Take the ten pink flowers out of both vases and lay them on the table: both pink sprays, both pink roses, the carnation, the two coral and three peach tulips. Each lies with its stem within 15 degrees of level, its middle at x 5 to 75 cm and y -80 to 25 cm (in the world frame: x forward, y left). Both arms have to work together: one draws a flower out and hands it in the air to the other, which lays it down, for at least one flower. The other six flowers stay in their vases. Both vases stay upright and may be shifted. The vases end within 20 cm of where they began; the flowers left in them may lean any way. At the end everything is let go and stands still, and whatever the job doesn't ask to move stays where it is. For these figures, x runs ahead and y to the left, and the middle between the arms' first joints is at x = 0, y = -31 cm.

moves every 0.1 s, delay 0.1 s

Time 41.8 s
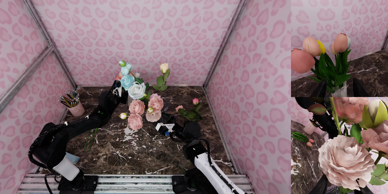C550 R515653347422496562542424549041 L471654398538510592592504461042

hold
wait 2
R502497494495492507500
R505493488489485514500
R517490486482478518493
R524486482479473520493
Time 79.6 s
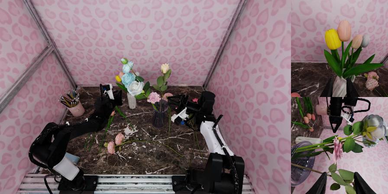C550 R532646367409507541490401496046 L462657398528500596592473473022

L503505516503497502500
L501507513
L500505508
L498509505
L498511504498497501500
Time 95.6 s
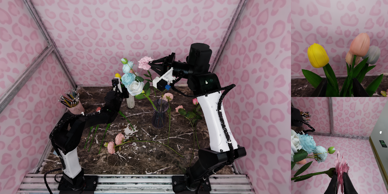C550 R506588368407507536491400496011 L466657410516497599598486484041

L498492470503499499500
L499493479
L500492486502500499500
L500489492503500498500
L500488493503500498500
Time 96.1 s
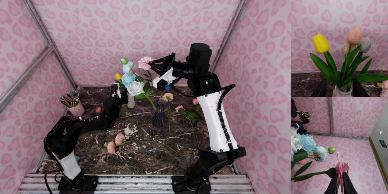C550 R506588368407507536491400496011 L465660403516498599598487484041

L500487494503499498500
L500486494503499498500
L500486494503499498500
L501486494503500498500
L501487495503500498500
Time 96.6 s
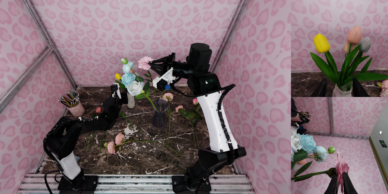C550 R506588368407507536491400496011 L465658403516497599598487484041

L500492497
hold
L500502500
L500502500
hold
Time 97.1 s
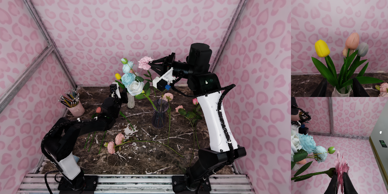C550 R506588368407507536491400496011 L465656402516495599598486484041

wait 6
L507504504493511507500
L514508508486522515500
L516503505480536521506
L512495501477545523506
L509490497478549521507
L510492493478551519500
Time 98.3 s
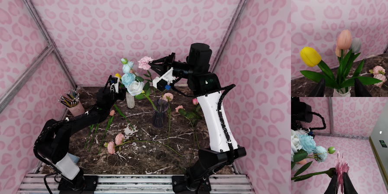C550 R506588368407507536491400496011 L466650407546515588589500454048

L509495496483543516500
L506499501487534512500
L503508504491520508500
L499507508495509505500
L499507505497504502500
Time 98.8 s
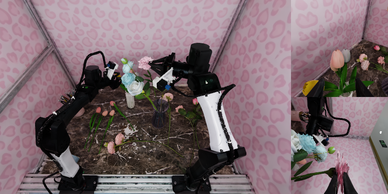C550 R506588368407507536491400496011 L466641410569527567568507427050

L499503505498502501500
L498504504
L498504504
L498505504
L498505504
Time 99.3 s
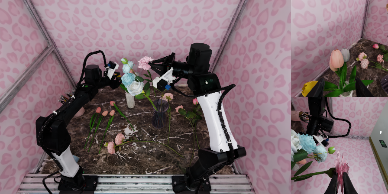C550 R506588368407507536491400496011 L466640410569528566567508426050

L498505504
L498504502
L499502501
hold
hold
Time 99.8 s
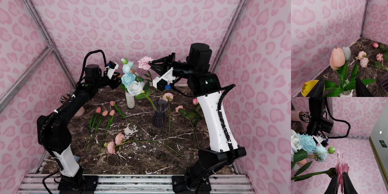C550 R506588368407507536491400496011 L466642411570529565567507426050

hold
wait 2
L507497511502494499500
L515493522505489498500
L524496531505488498500
L532500532504490497500
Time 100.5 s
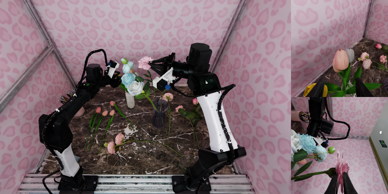C550 R506588368407507536491400496011 L469642416566528569570508429050

L527506526501494498500
L519510519498496499500
L513507513498497500500
L511504510
L509503506
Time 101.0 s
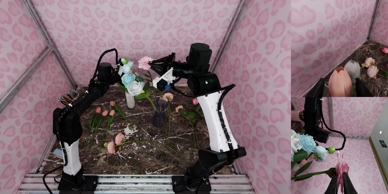C550 R506588368407507536491400496011 L476645424564528571573508432050

L509504503
L504503500499500500500
L500501500500501500500
L499500499500501500460
L501500499500501500460
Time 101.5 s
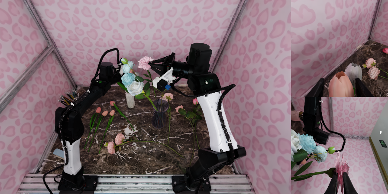C550 R506588368407507536491400496011 L478646425564529571572508431033

L501500499500501500467
L500500500500500500478
L500500500500500500478
L500500500500500500478
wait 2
L501490499499499499490
L502480498498499498490
